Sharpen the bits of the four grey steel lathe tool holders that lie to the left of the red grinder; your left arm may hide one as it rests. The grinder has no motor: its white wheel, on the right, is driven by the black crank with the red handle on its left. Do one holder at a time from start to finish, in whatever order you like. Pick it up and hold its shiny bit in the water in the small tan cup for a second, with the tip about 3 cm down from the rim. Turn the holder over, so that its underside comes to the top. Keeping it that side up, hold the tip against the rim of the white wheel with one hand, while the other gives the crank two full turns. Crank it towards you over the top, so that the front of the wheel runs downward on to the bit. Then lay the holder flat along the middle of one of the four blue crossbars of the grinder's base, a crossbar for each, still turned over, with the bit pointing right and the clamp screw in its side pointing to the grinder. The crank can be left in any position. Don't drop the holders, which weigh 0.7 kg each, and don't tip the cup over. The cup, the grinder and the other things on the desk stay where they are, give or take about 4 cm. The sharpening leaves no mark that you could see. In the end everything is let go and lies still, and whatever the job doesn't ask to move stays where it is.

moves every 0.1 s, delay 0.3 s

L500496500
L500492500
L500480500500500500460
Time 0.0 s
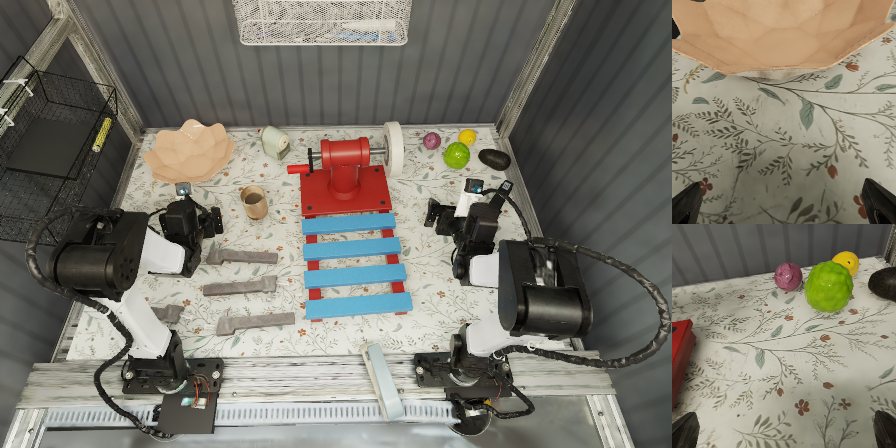C557 R569692391498536593599513497097 L405706396475546585597512522098

L500466502501500500460
L503459502500504502478
L506460502498508503500
L512475497492514506500
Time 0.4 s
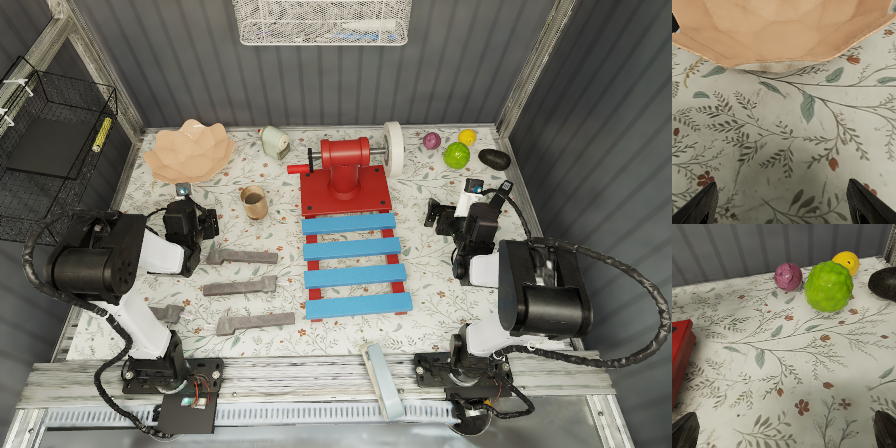C557 R569692391498536593599513497097 L405705395475548584597513521069

L516488492487518508500
L519497489485521510500
L520499487485522511500
L521499487486523511500
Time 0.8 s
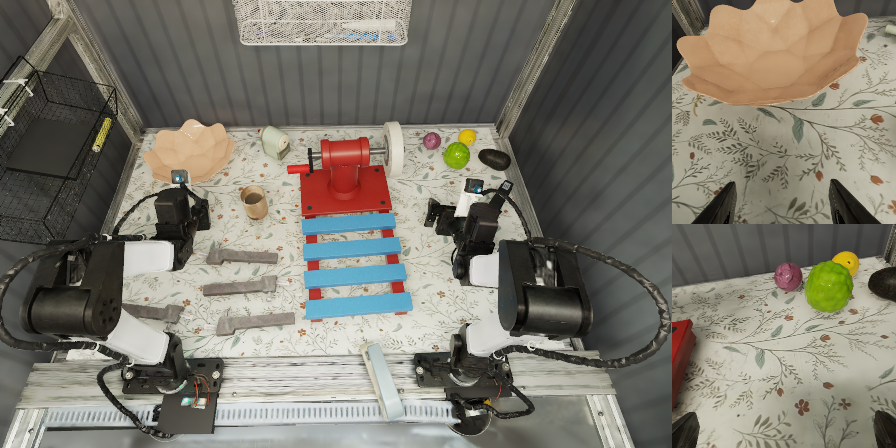C557 R569692391498536593599513497097 L408694394481549585598515513057

L523497488486524511500
L523495489487525511500
L524495488487525510500
L524495487487525510500
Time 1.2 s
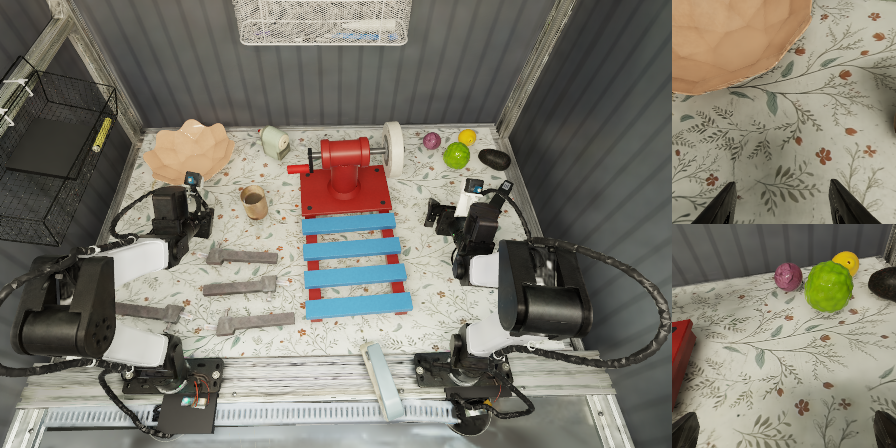C557 R569692391498536593599513497097 L413696389492561579596525490057

L524495486487525510500
L524495486487525510500
L523495485487525510500
L523496484487524510500
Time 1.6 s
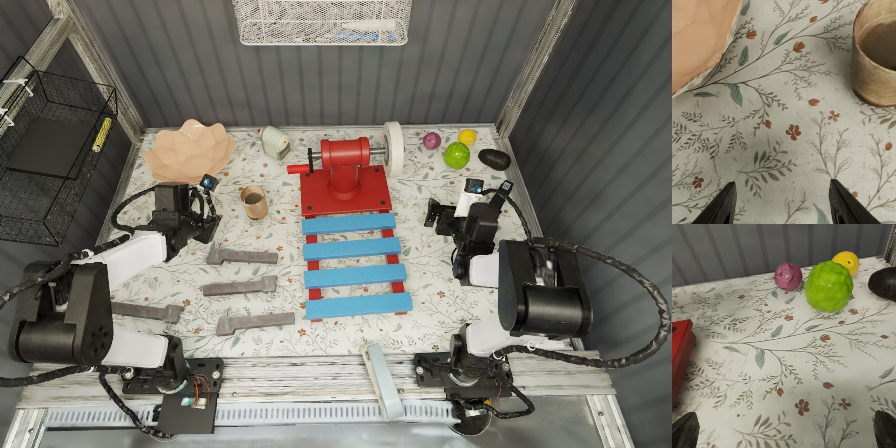C557 R569692391498536593599513497097 L419697385503572570588531465057

L522498483486524510500
L522501482485524510500
L521504482484524511500
L520505481484524511500
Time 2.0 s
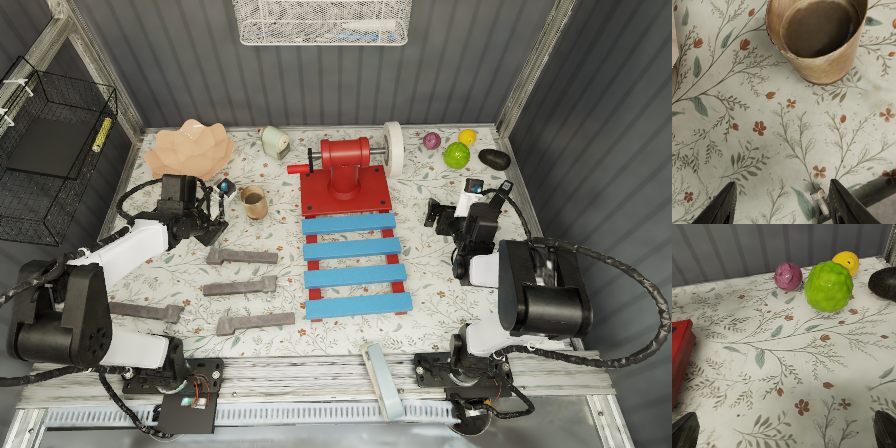C557 R569692391498536593599513497097 L426696381510580559574534441057

L520504480483524510500
L519503479483523510500
L519503479483523510500
L519503477483523510500
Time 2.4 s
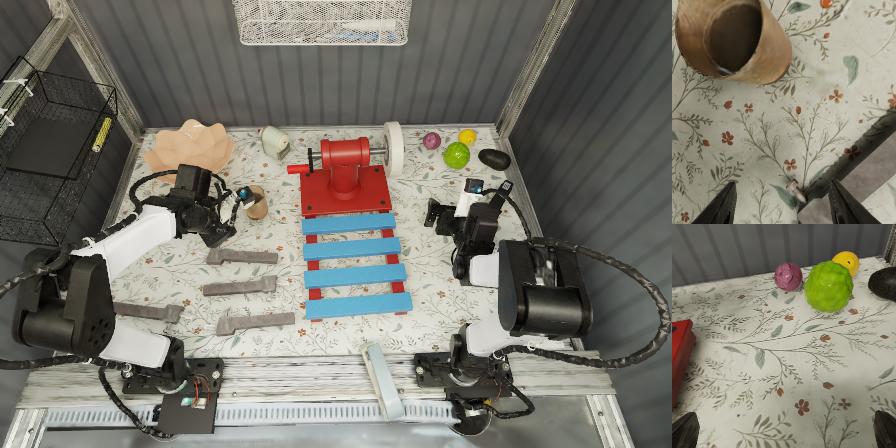C557 R569692391498536593599513497097 L433697377514588545554531422057

L518503477483523511500
L515503478484522511500
L511502479485519510500
L507502481487516509500
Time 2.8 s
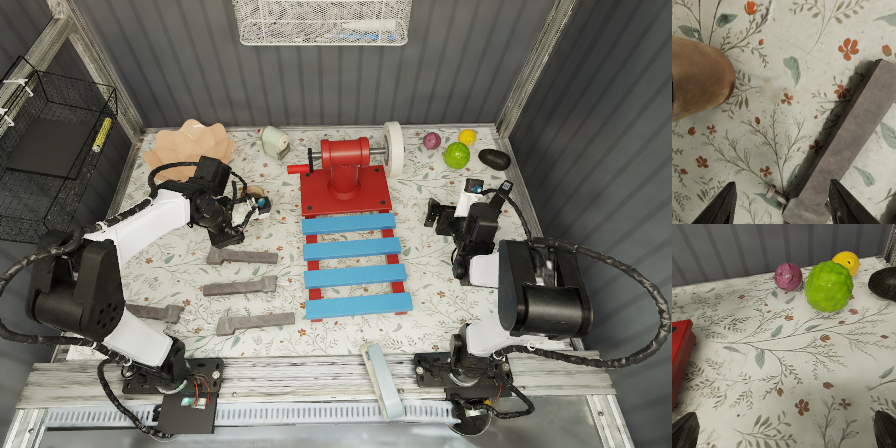C557 R569692391498536593599513497097 L440698373513595529531523408057

L504501483488514509500
L503500485489512508500
L503500486489512508500
L502500487490511508500
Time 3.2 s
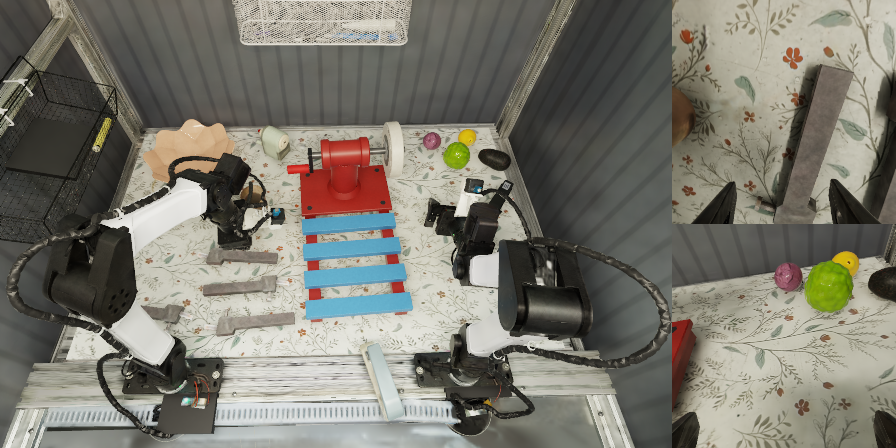C557 R569692391498536593599513497097 L445698369510598515511514402057

L501500487490510507500
L500500488491509507500
L498499489492506506500
L497499491494504505500
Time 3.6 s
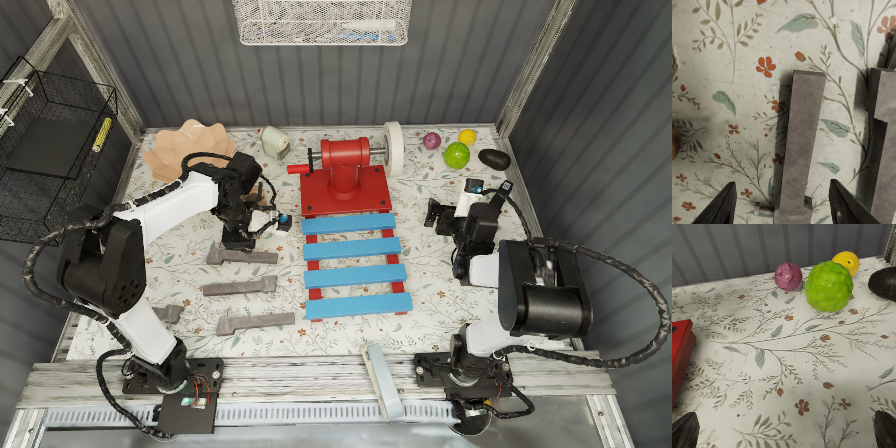C557 R569692391498536593599513497097 L447699367506600508499508400057

L496499492495502504500
L495499493496501503500
L496499494496501503500
L496499494496501503500
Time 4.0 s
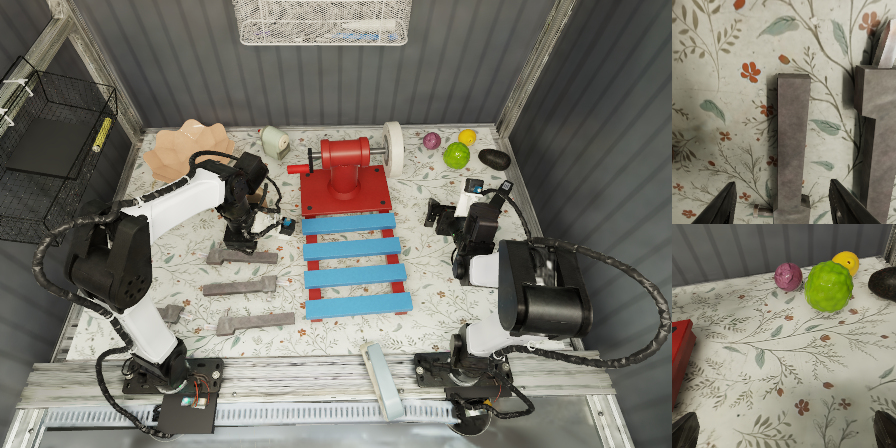C557 R569692391498536593599513497097 L448699365504600504493504400057

L497499495497501502500
L498499496
L498500497
hold
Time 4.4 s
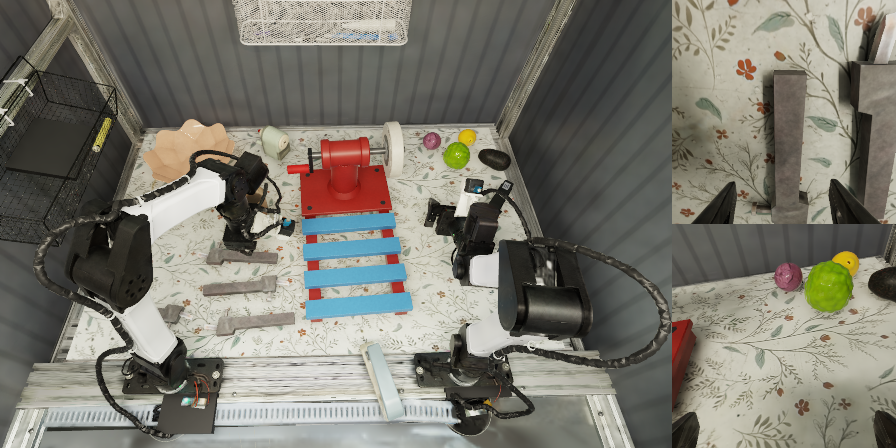C557 R569692391498536593599513497097 L448699365502600502492502400057

hold
hold
hold
L498503501
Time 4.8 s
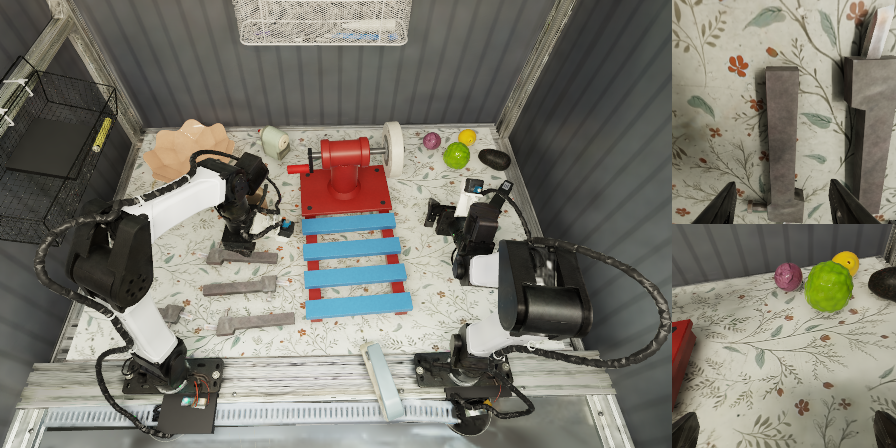C557 R569692391498536593599513497097 L447699364501600501492501400057

L495506501
L489515501
L485523499
L485522499
L490521501
L495521503
L495523501
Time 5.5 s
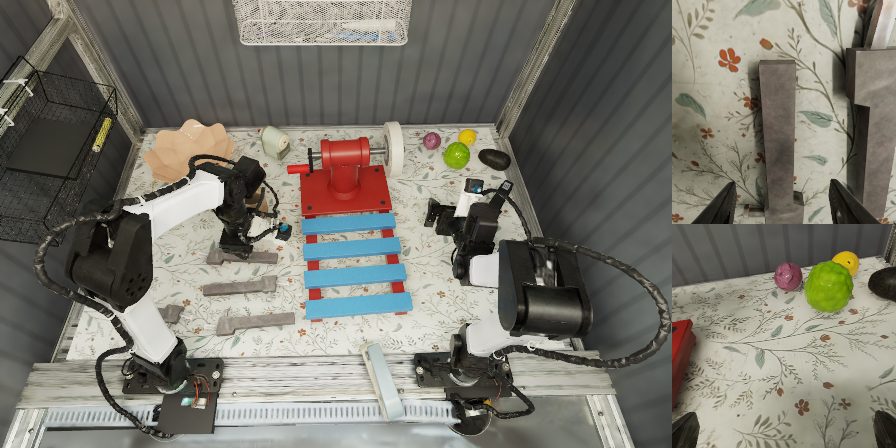C557 R569692391498536593599513497097 L445702363501600500491500400057

L495519500
L496516501
L497514501
L496515500
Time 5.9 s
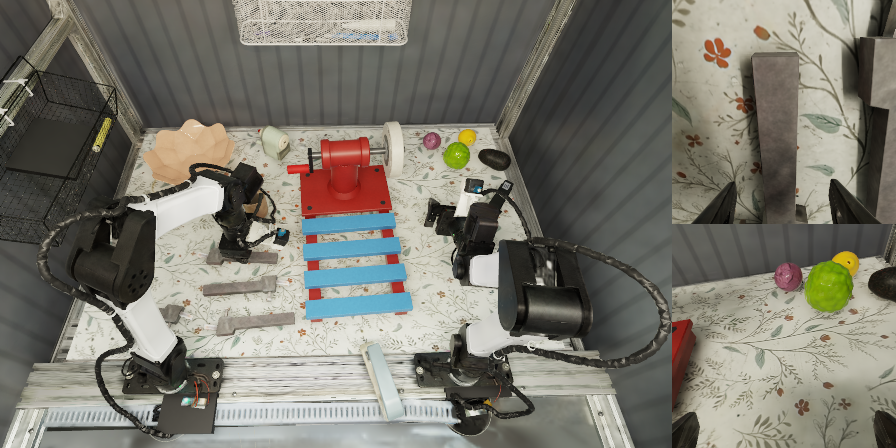C557 R569692391498536593599513497097 L443707364501600500490500400057

L496516498
L496515498
L496514499
L496513499
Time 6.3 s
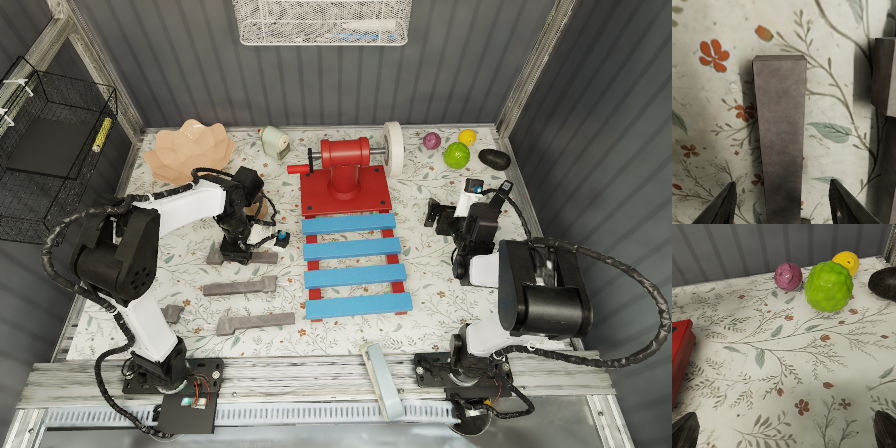C557 R569692391498536593599513497097 L443710364501600501490501401057

L496510498
L495508498
L495506497
L495506497
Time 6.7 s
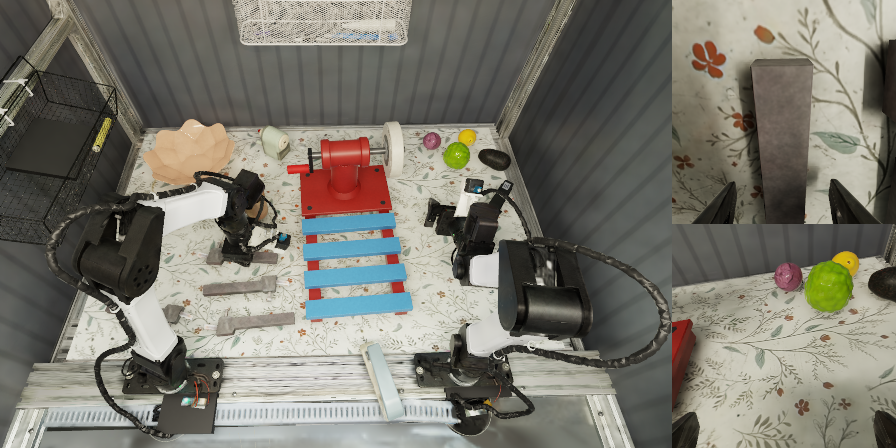C557 R569692391498536593599513497097 L444713364501600501490501401057

L495506497
L495506497
L496505497
L498503499
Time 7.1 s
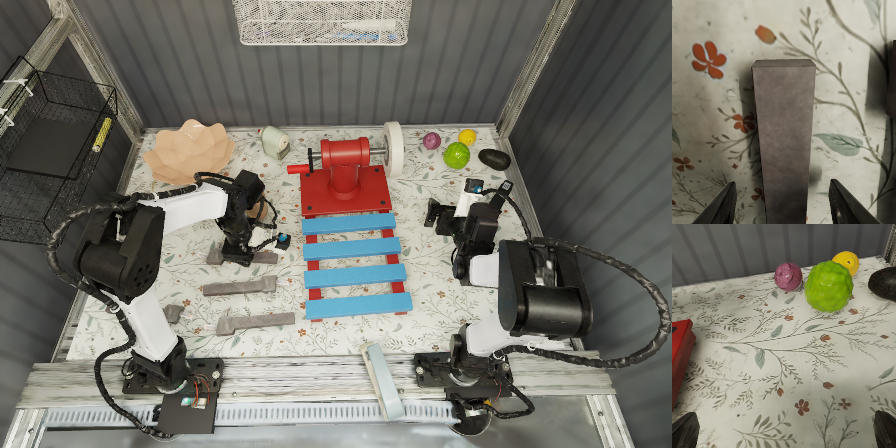C557 R569692391498536593599513497097 L443713365501600501490501401057

hold
hold
hold
hold
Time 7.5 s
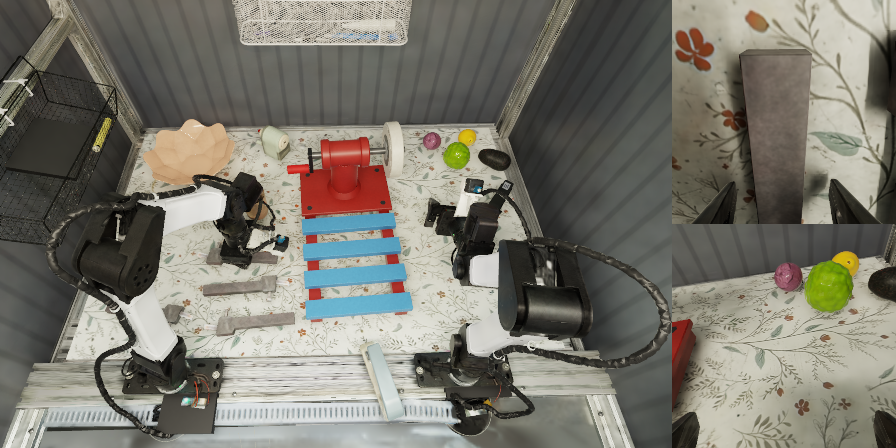C557 R569692391498536593599513497097 L442714364501600500491500400057

hold
R500496498 L501500499499500501460
R500493496 L501500499499500501460
R496481489502496499500 L501496500500500501462
R492470484504493498500 L502491502501500500477
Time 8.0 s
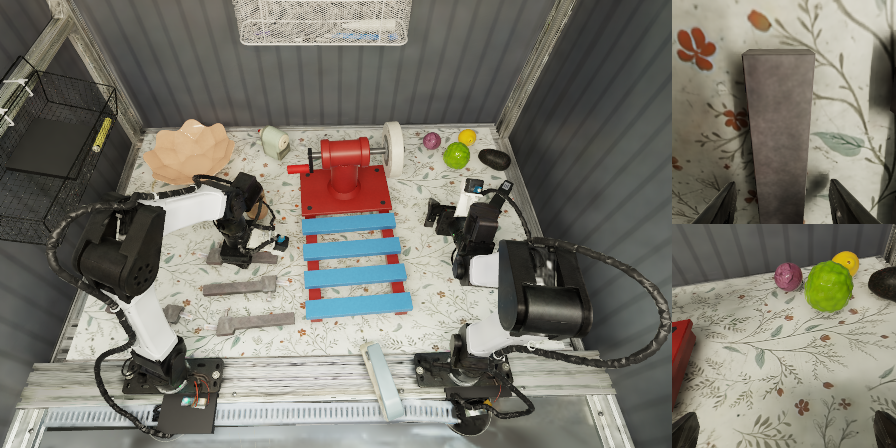C557 R569692391498536593599513497097 L442714364501600500491501400048

R483465479506486497500 L503481505502500499477
R475469476506480496500 L504470508504500499477
R467482478505476495500 L505459509505500498490
R462491480505473495500 L506449512507500497490
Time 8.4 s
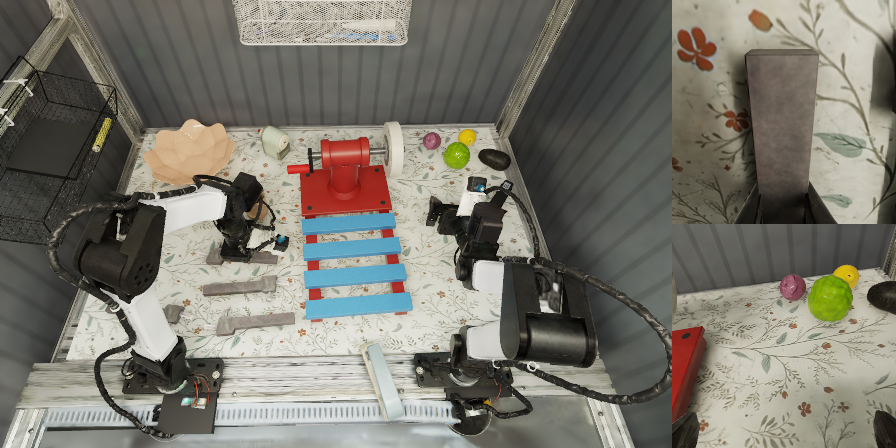C557 R568684388496532595599512500097 L442714364501600501491501400024

R459497485505473494500 L507438515510498493490
R459496487507473494500 L506430515512495488490
R468493490507479495500 L505438512511495489490
R470491491509480496465 L504438514512494487490
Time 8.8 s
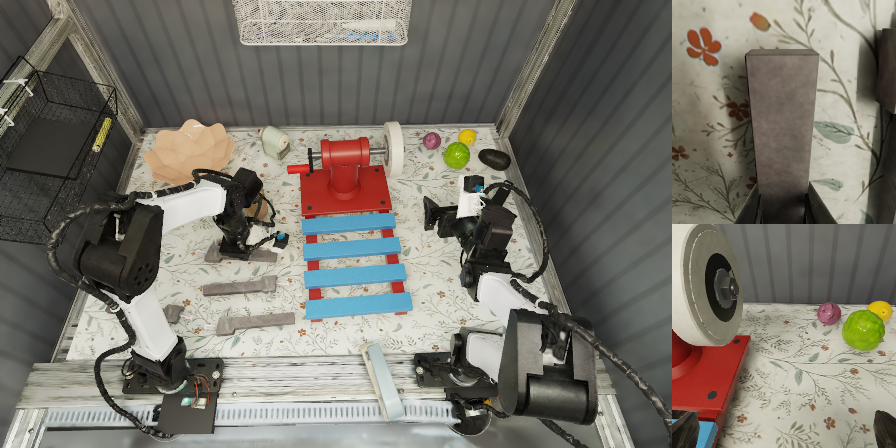C557 R561676383478525594597507521097 L443710364501600499491499400024

R470491492509480496465 L507439515512493485490
R470491492509480496481 L508437517513492483490
R469490492510479496500 L510430522515491481490
R470488492511480496500 L512426526516491480490
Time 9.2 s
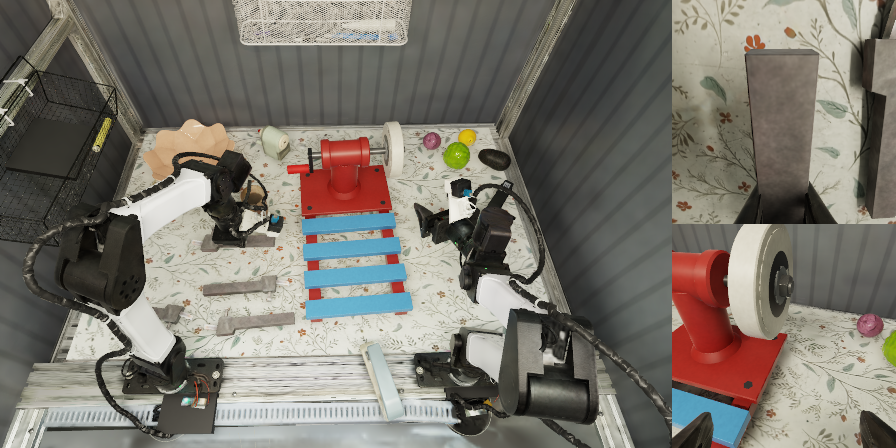C557 R553675381461522590592502539072 L443698367509600503496504400024

R469487492511480496500 L513425526517492480490
R469485492511479496500 L513424526517492479490
R469484493512479496500 L514423524518491478490
R471483494512480496500 L514423523518492478490
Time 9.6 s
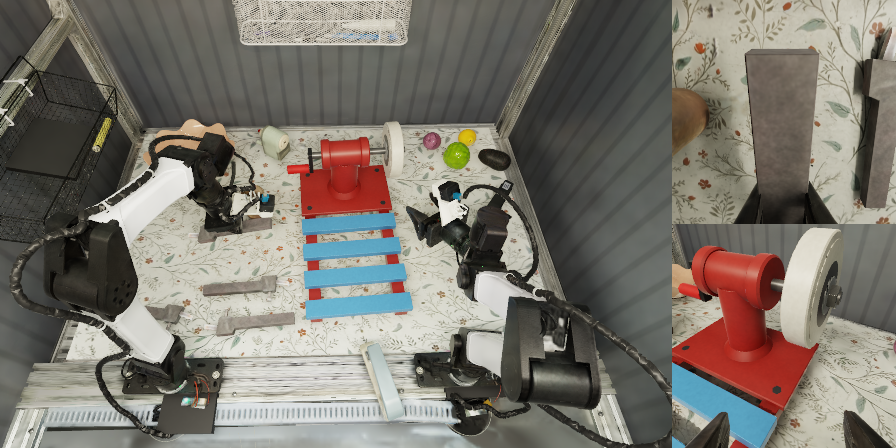C557 R545675379447518583584497555062 L443687371521597509506508401024

R467480494514477496500 L515421527520491476490
R475481495512482497500 L515432521519494480490
R472481494513480497500 L516429525521493477490
R469482492513478496500 L517431529523492474490
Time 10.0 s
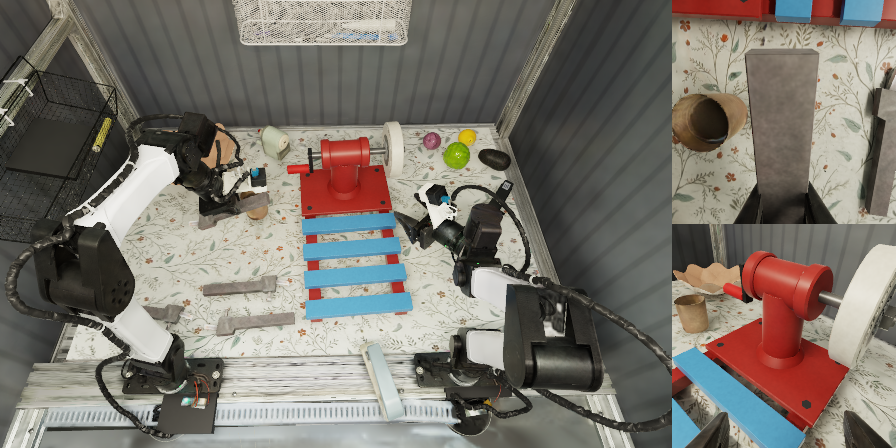C557 R537674377433515572572490569062 L443676377532593517517512402024

R474484494511482497500 L516434528523493477490
R473484493511480497500 L517432533527492475490
R470486491512478496500 L518432535529492474490
R464486490513474495500 L519432537530491470490
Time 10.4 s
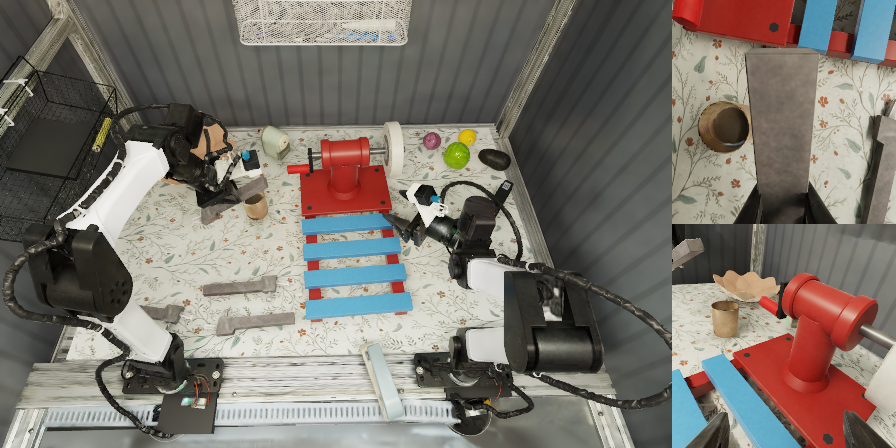C557 R529671376421512560558482579062 L444670381541588523529512405024

R473489492509481496500 L517436532528494475490
R474492490508480496500 L517431535529494474490
R483497492504486497500 L517430529528498479490
R487499494502489498500 L516430523528500483490
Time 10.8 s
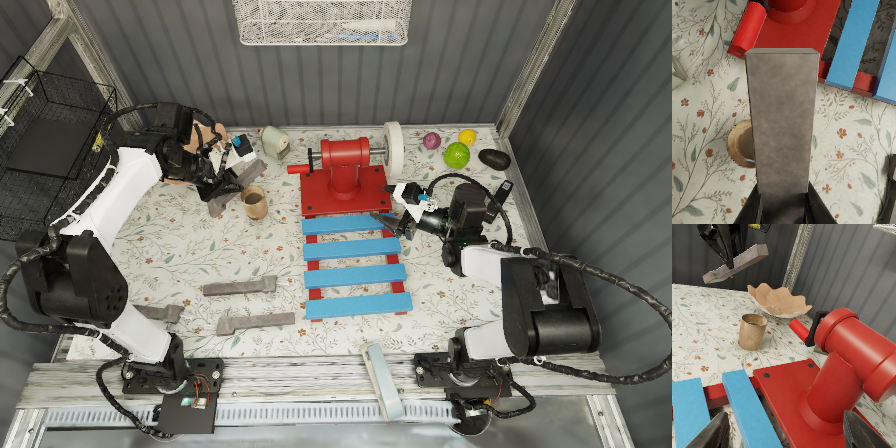C557 R521667374411509545540470586062 L445668387550579536543513411024

R494501495500494499500 L515430518527502487490
R485498493502488498500 L515428523529500483490
R485497494502489499500 L515429521528500483490
R488497496501491499500 L514430519528502485490
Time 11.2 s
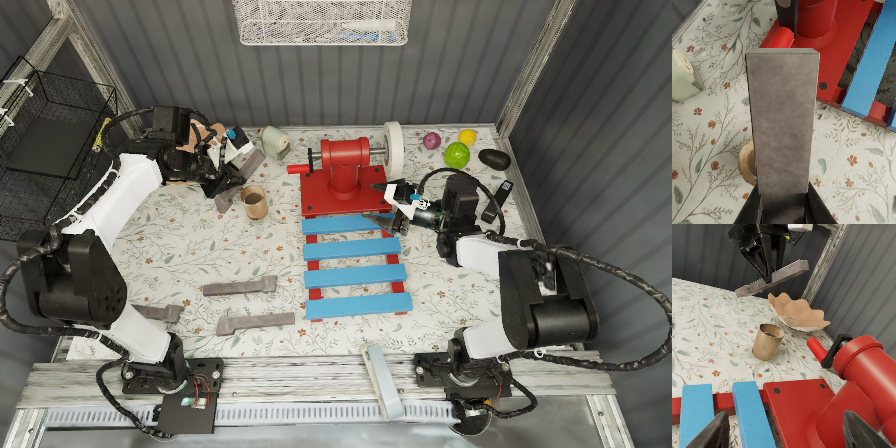C557 R516666373407509535529463588062 L446667391554573543552512415024

R495500496499495499500 L513428516527503488490
R497500497498496500500 L512428514528504490490
R497499498499497500500 L512429513527505490490
R497498498499497500500 L512430512527505491490
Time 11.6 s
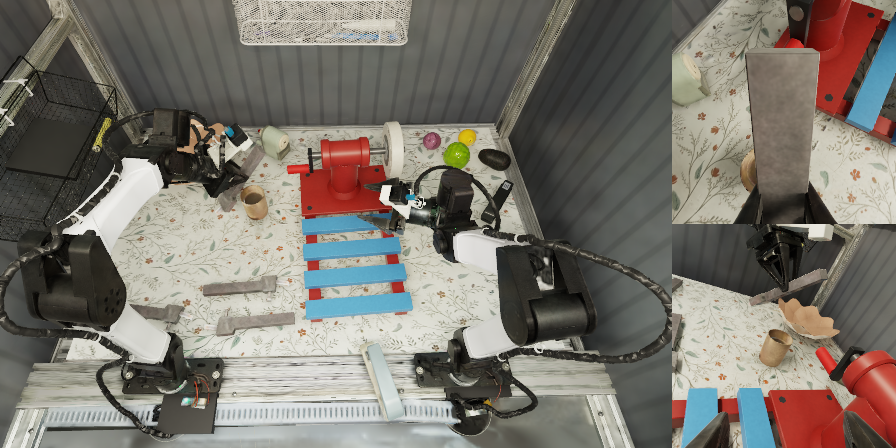C557 R513665372405509529523460589062 L447667393556569546556510418024

R486496496502490498500 L513428520529501485490
R476494493505483497500 L512433529530496480490
R469494491507478496500 L510445533528492478490
R472498489507479495500 L507460531524491479490
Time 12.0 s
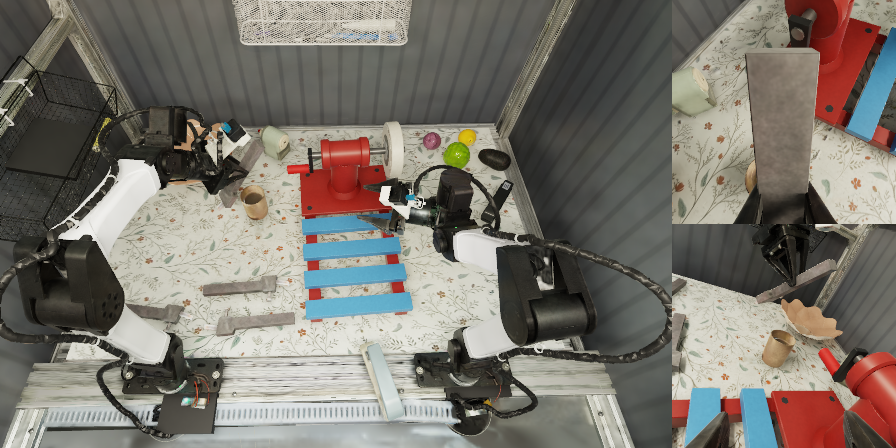C557 R513665372404510526521460589062 L448662394559564550556512418024

R479503488505483496500 L504465527521492482490
R484505488503485496500 L503461523521494486490
R487507489502487496500 L503456521523495489490
R488505491502488496500 L503455518523496492490
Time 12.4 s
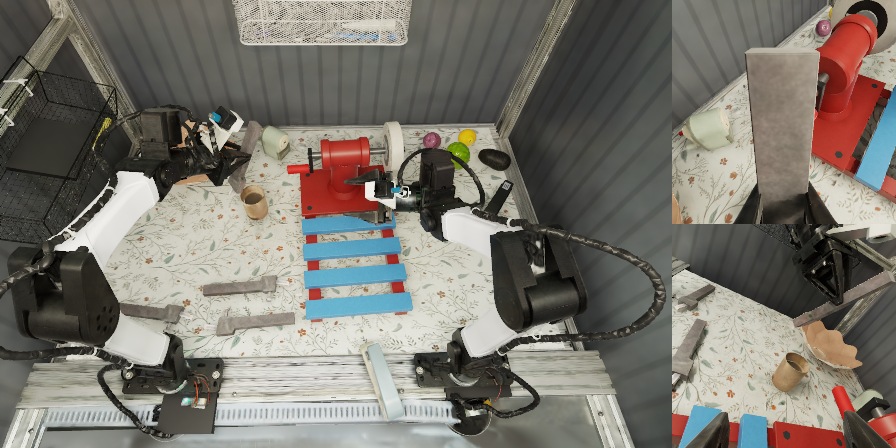C557 R503661371401511508501451587062 L450655398564546562565511425024

R491504490501489497500 L503458515522497493490
R493505490500490497500 L502460513520497494490
R493505490500490498500 L502461512520498496490
R493505490500490498500 L502461511520498497490
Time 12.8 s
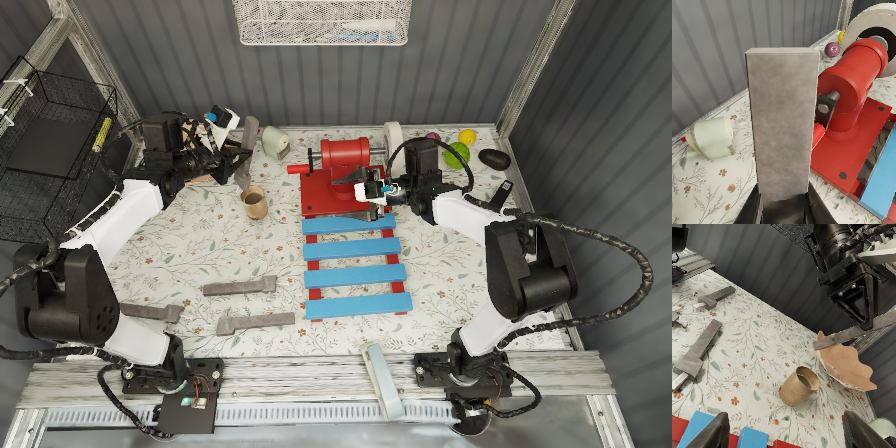C557 R498660370401515496489446583062 L451655401564538566570507429024

R493505490500490498500 L502461510520499498490
R496504490498493498500 L502462510519499499490
R499504491497495499500 L501463509518499499490
R501504491496497500500 L501466509517499499490
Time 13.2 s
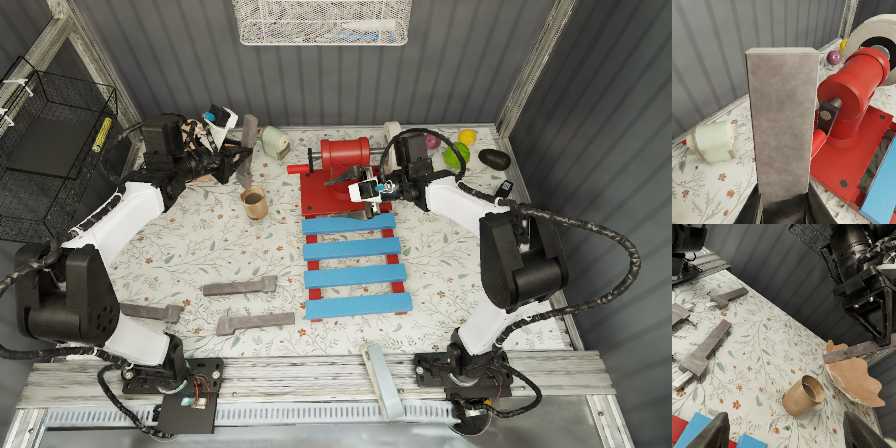C557 R495660370402518488480443580062 L451654402564535568571505430024

R501503493496497500500 L500471508514498500490
R501502494496498500500 L499478508512498500490
R501501495496498500500 L499484507509499500490
R500501496497498501500 L500488506507499500490
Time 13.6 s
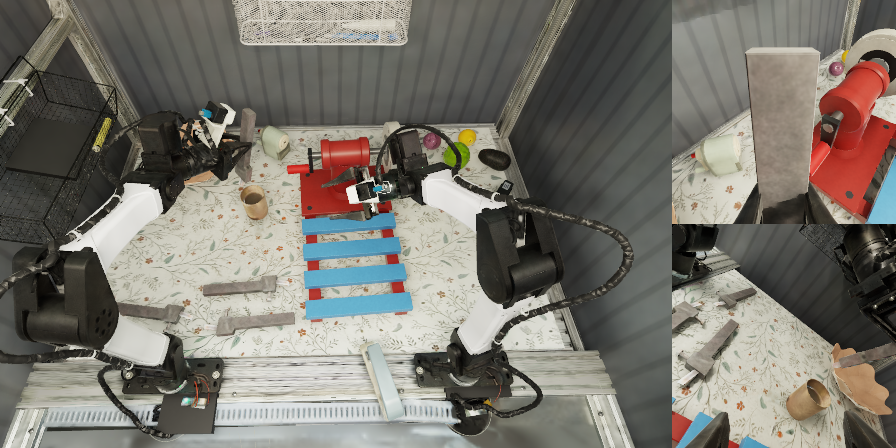C557 R494661369403520485476443578062 L451649403564530570571510431024

R500501497 L500492504504499500490
L500496503
L500498502
hold
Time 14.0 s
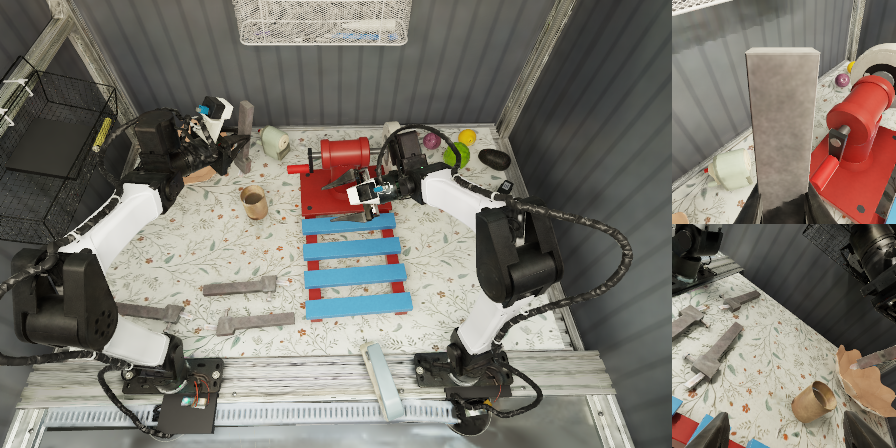C557 R495661368403519483475445579062 L451645404564524573572514432024

hold
hold
L500501501
L500504501
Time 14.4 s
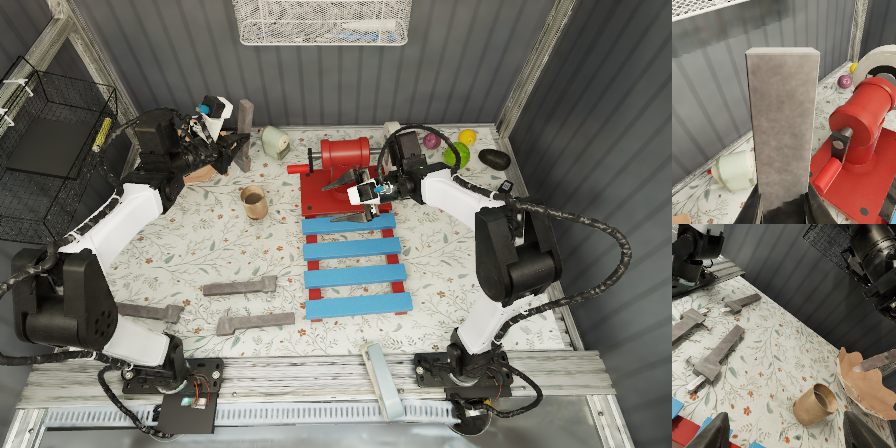C557 R495661367403518482475445580062 L450645404563524574573515433024

L500514501
L500523501
L500536501
L501546501
L501550502
L501550503
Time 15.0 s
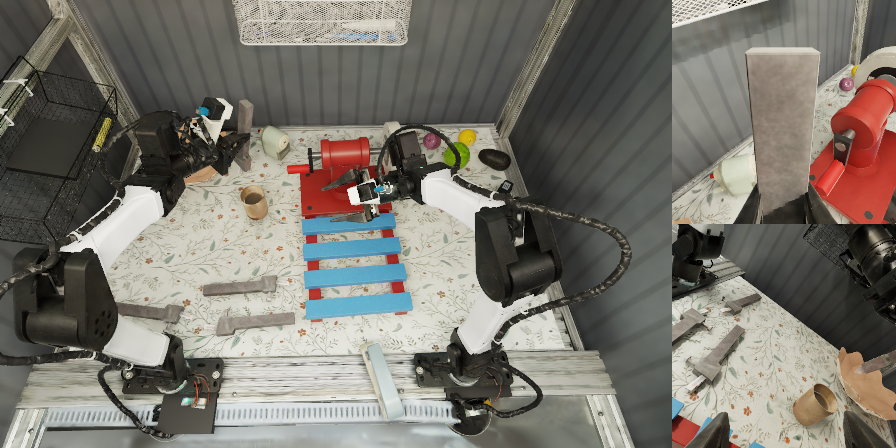C557 R495661367403518482475445580062 L450646404563521574573517433024

L500538503
L500531503
L500526503
L500527502
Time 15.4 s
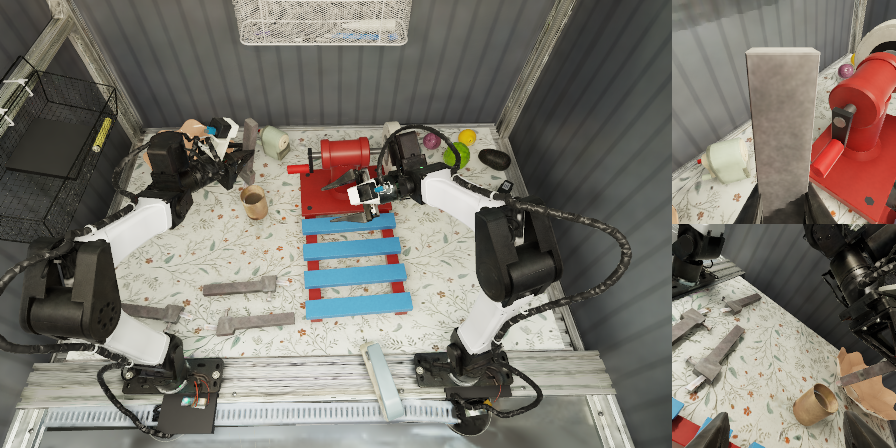C557 R495661367403518482475445580062 L451658404563523574572515433024

L500529501
L500529500
L500527500497501500490
L500525500
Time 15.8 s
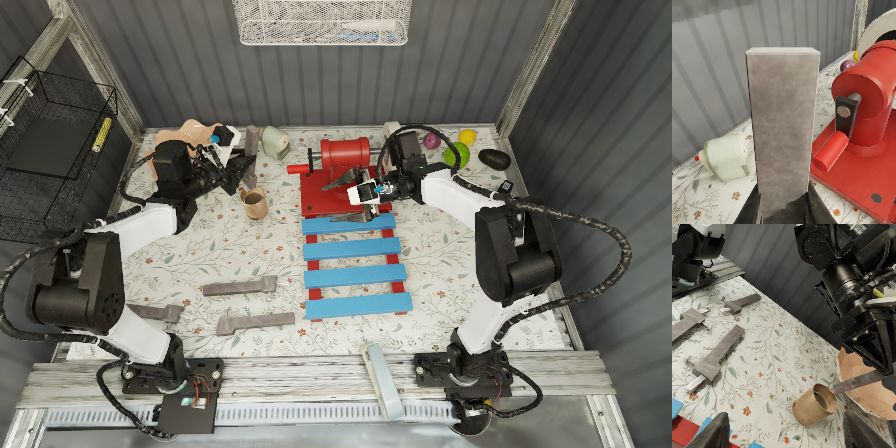C557 R495661367403518482475445579062 L451663405563521574573517433024

L500525500
L500526498497501500490
L500525498496501500490
L500525497496501500490
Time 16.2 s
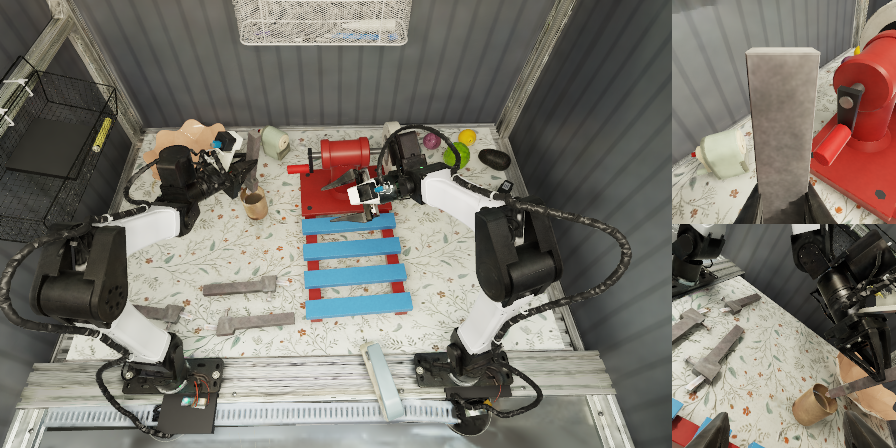C557 R495661367403518482475445579062 L451666405563521575573517433024

L500522497496501500490
L500520497496501500490
L500519497496501500490
L500519497496501500490
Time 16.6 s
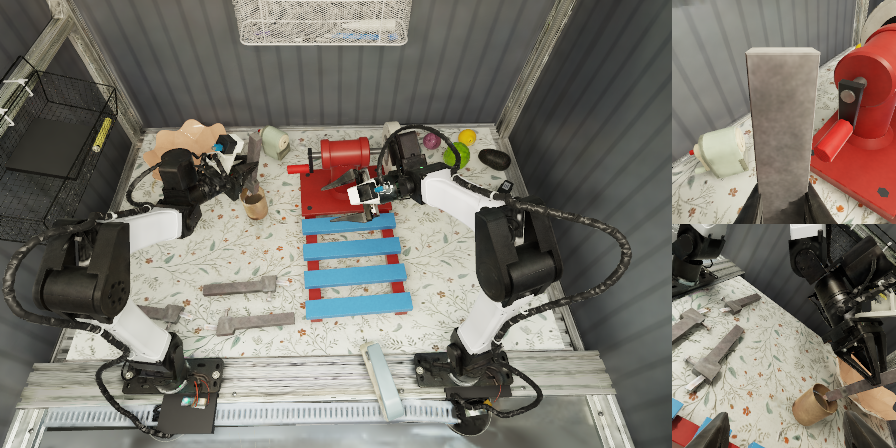C557 R495661367403518482475445579062 L451668405563521575573518434024

L500520497495501500490
L500520497495501500490
L500519497495501500490
L501513497496501500490
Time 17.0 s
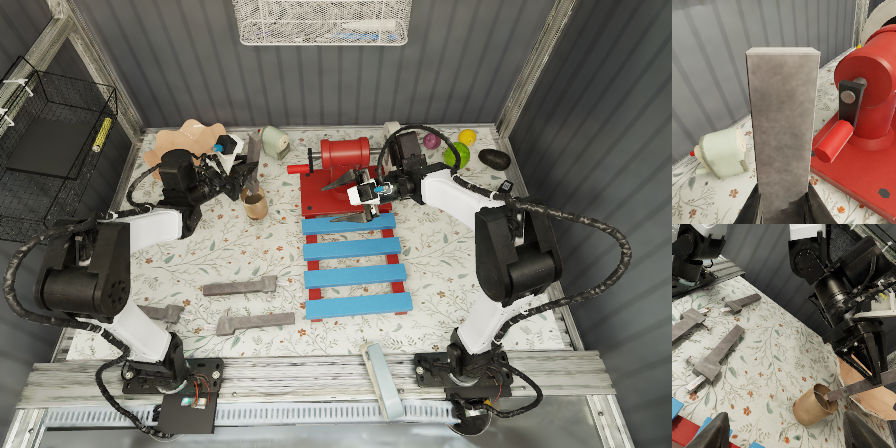C557 R495661367403518482475445579062 L451668405563520575573518434024

L501504498
L501498499
L501498499
L501498500
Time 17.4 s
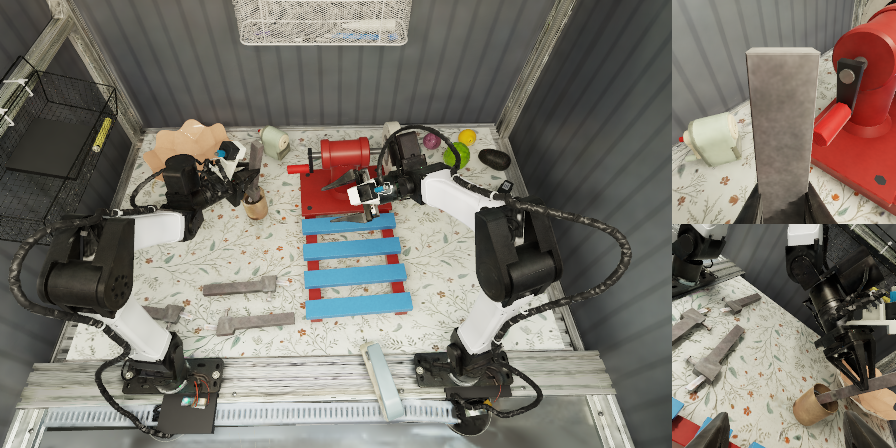C557 R495661367403518482475445580062 L451674405564524574572515433024

L500498500
L500498500
L500498500
L500498500
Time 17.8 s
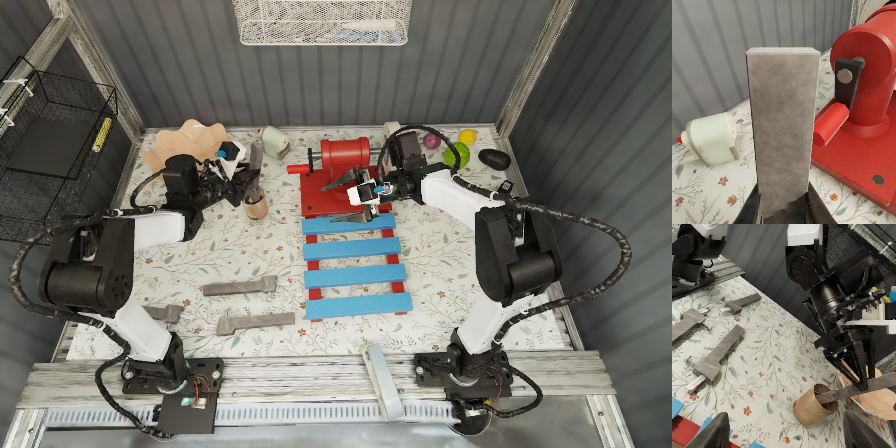C557 R495661367403518482475445580062 L451674404564524573572515432024

L500494500
L500489500
L500477500
L499464501
R499500501 L500447502
R497500502 L500434502505500500490
R497500502 L500444501505500500490
R493500505 L500452498
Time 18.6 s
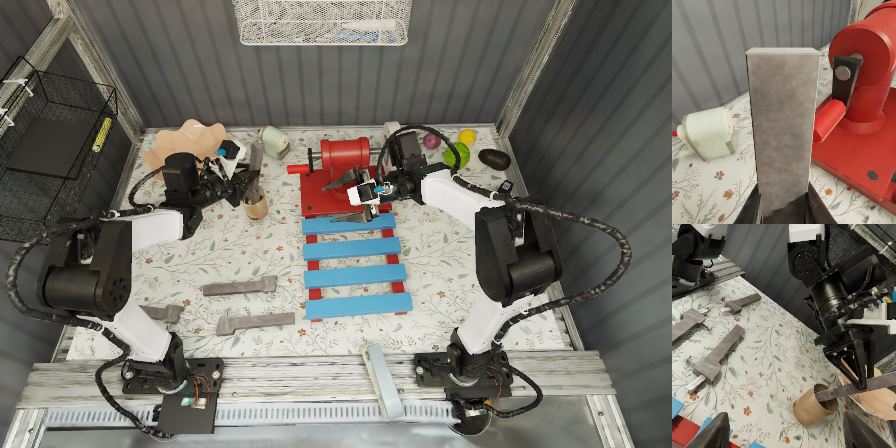C557 R495661367403518482475445580062 L451672404564527572572512432024

R489500508 L501461496500501500490
R484500511 L504472488502506501490
R481498515 L506475481507510502490
R480495518503502500500 L512482468513515502490
